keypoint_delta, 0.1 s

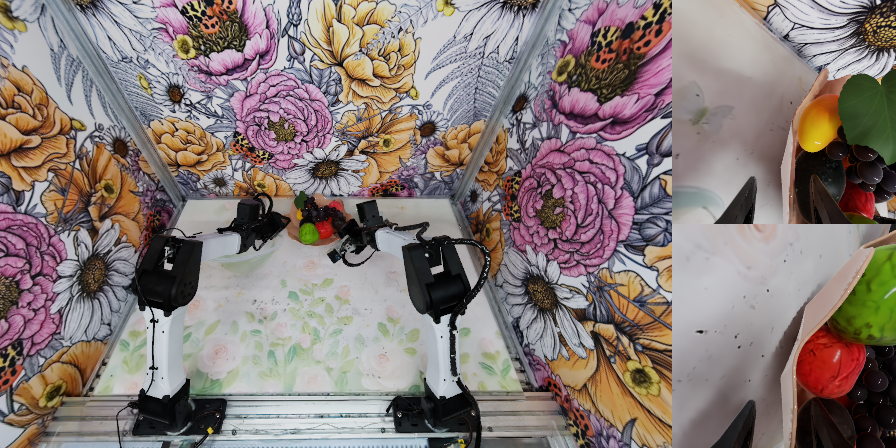R 18 743 561, -55 70 44, -54 -71 45, 40. L -185 740 627, 48 55 68, 68 -72 9, 39. Camera 797, 0 76 64, 100 0 0

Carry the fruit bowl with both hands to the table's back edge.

R500497499502503499498496503 L499498501502498500495504500
